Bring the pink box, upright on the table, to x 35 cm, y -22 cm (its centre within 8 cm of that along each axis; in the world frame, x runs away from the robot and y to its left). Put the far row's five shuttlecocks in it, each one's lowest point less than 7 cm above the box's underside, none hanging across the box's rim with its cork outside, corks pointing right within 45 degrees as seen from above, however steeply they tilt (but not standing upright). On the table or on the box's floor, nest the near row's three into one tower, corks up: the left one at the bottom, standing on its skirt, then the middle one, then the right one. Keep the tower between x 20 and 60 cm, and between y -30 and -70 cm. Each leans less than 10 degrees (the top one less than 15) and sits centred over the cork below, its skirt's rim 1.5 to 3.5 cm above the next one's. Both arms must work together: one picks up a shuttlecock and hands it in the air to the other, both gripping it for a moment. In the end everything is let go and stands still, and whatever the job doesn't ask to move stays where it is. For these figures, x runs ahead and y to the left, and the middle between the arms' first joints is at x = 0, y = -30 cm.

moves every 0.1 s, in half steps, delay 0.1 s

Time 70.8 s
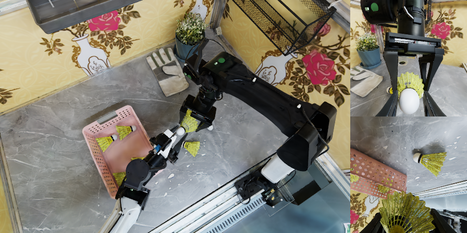C570 R515650294465584459589517459060 L508641289566503575575499434035

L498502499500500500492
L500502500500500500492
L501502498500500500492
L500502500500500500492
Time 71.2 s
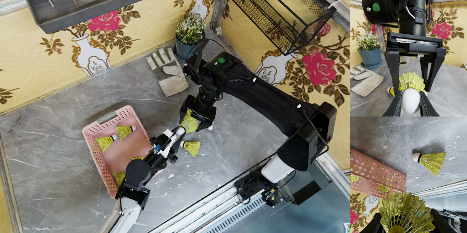C570 R515650294465584459589516458060 L508641289565503576576499435025

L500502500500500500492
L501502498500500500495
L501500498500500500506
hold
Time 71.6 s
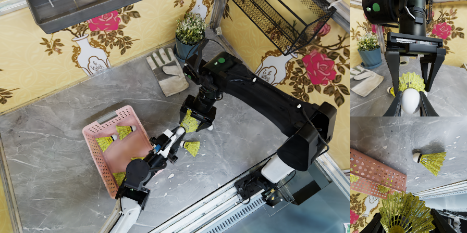C570 R515650294465584459589516458060 L508641289565503576576499435025

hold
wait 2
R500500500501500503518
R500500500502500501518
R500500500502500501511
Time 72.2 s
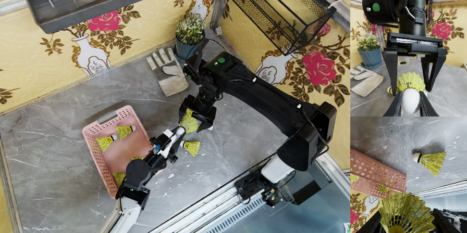C570 R515650294465584459589517458071 L508641289565503576576499435025

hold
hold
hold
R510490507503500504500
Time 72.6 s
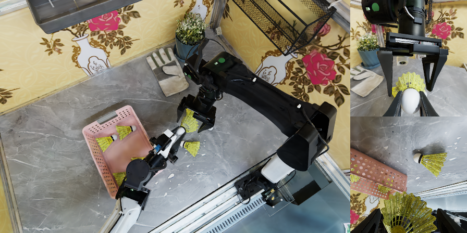C570 R515650294465584459589517459077 L508641289565503576576499435025

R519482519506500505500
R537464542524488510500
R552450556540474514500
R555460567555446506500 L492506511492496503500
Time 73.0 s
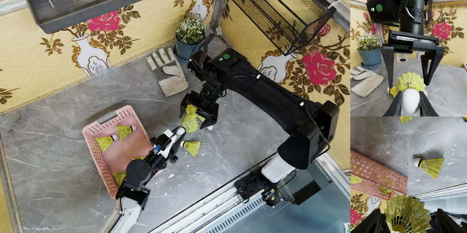C570 R518649299463585463589521459077 L508641289565503576576499435025

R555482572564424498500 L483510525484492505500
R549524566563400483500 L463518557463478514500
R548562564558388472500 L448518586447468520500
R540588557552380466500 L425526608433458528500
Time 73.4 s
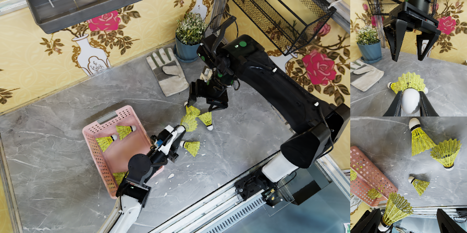C570 R525646310472594480596528497077 L508643293562512577578496438025

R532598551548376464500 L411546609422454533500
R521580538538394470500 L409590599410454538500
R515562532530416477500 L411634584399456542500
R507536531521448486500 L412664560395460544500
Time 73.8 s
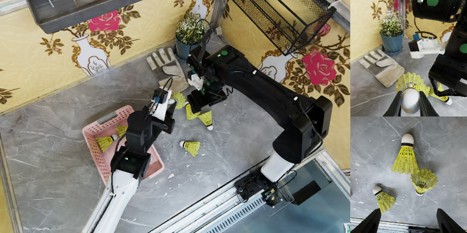C570 R530659316495599490586510551077 L499638315543538582590493457025

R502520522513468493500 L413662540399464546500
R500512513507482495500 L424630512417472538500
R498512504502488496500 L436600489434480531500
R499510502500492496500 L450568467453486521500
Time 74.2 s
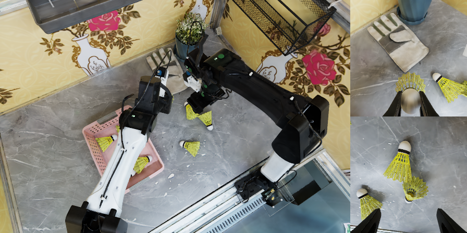C570 R530661319498600497577503563077 L491656328521573565596497473025

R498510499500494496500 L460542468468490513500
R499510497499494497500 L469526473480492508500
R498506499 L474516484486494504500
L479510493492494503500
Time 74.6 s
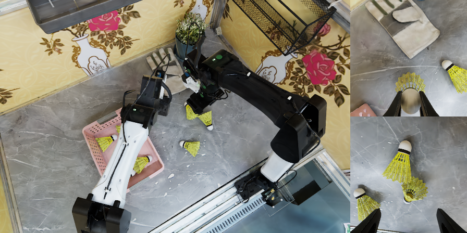C570 R530662319500600497575502566077 L488662325514582556597499476025

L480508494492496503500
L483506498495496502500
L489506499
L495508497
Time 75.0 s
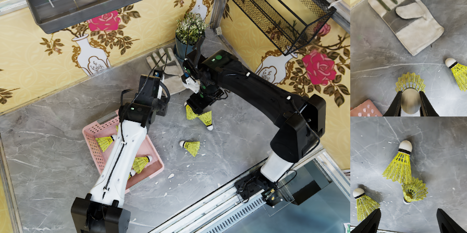C570 R530662319500600497575502566077 L486662324513583554597500478025

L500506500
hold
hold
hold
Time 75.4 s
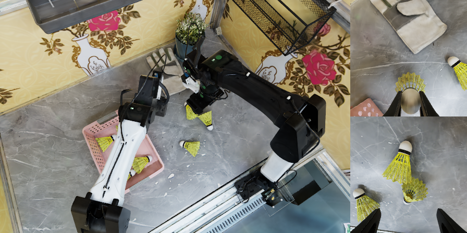C570 R530662319500600497575502566077 L485663324512584552598500478025

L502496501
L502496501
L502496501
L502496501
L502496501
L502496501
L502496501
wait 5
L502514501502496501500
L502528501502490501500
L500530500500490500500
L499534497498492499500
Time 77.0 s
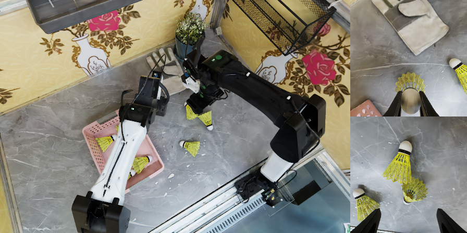C570 R530662319500600497575502566077 L485665325511584553598500480025

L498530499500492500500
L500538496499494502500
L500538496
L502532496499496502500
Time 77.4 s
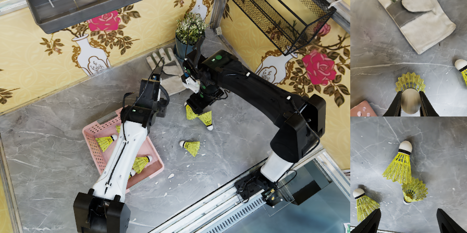C570 R530662319500600497575502566077 L484668325509584554599499484025

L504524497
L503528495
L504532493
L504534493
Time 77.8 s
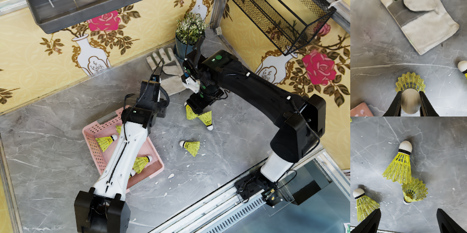C570 R530662319500600497575502566077 L484670325509583555599499485025

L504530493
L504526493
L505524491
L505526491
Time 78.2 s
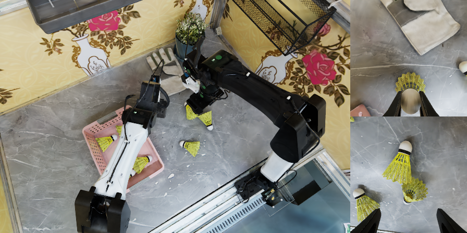C570 R530662319500600497575502566077 L484671326509583556599499485025

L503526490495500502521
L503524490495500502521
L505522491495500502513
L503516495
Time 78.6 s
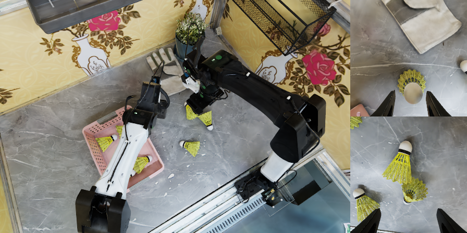C570 R530662319500600497575502566077 L484672325509583555599499485044

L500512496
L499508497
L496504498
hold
